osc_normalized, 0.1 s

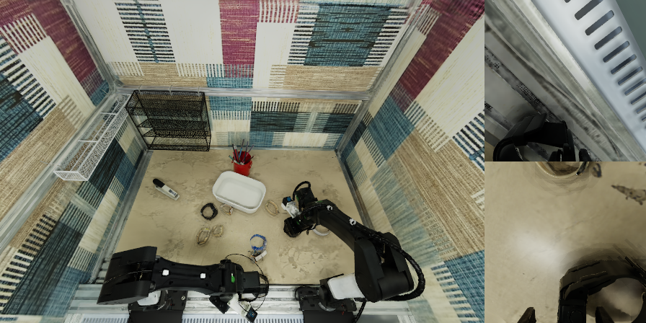R 248 -202 46, 6 27 -96, 40 -89 -22, 43. L -1 60 36, -14 4 -99, -79 59 13, 13. Camera -60 18 894, 62 -1 -78, 0 -100 2

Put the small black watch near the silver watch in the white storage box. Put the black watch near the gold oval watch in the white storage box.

[-0.002, 0.001, -0.003, 0.000, 0.000, 0.000, 0.10, 0.000, 0.000, 0.000, 0.000, 0.000, 0.000, 1.00]
